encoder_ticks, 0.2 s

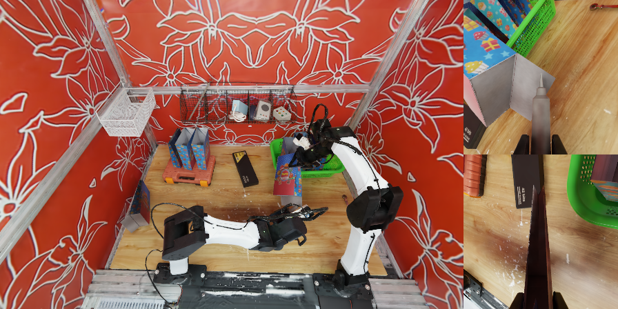R joints 12 112 116 -80 -29 4, 390 -140 229, 13 52 -84, 21 -85 -49, 25. L joints -78 101 63 -1 -40 6, 211 -115 148, 77 -43 -48, -64 -60 -49, 17. Camera -151 72 881, 67 6 -74, 7 -100 -2
2183,3323,3371,1143,1719,2097,25,1165,3196,2764,2037,1588,2122,17

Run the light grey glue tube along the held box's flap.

2183,3323,3371,1143,1719,2097,21,1166,3210,2772,2042,1590,2130,12
